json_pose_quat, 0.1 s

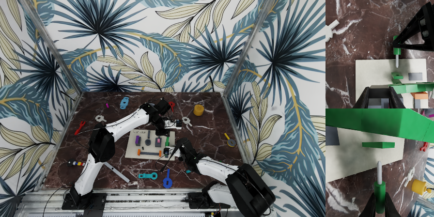R 273 -188 41, 70 10 -71, 72 -3 70, 14. L 327 -108 100, -3 -45 -89, -100 7 0, 28. Camera -113 -65 890, 62 -1 -79, -1 -100 1
{"right": {"position": [0.273, -0.188, 0.041], "rotation": [0.230, 0.649, 0.659, 0.303], "gripper": 0.014}, "left": {"position": [0.327, -0.108, 0.100], "rotation": [0.169, 0.662, -0.713, 0.156], "gripper": 0.028}}

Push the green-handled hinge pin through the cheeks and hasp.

{"right": {"position": [0.276, -0.180, 0.043], "rotation": [0.224, 0.644, 0.658, 0.319], "gripper": 0.000}, "left": {"position": [0.327, -0.108, 0.098], "rotation": [0.168, 0.664, -0.712, 0.155], "gripper": 0.014}}
